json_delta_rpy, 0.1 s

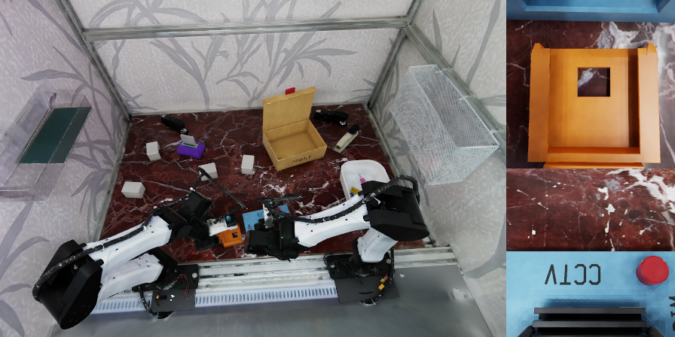R 141 -29 50, 69 11 -71, 16 -99 0, 64. L 117 146 20, 10 -43 -90, -98 -19 -2, 43. Camera -199 32 872, 57 -2 -82, -6 -100 -2

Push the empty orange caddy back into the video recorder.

{"right": {"grip": 0.24}, "left": {"position": {"x": -0.4, "y": 0.4, "z": 0.5}, "rotation": {"roll": 0.5, "pitch": 0.5, "yaw": -0.2}, "grip": 0.00}}
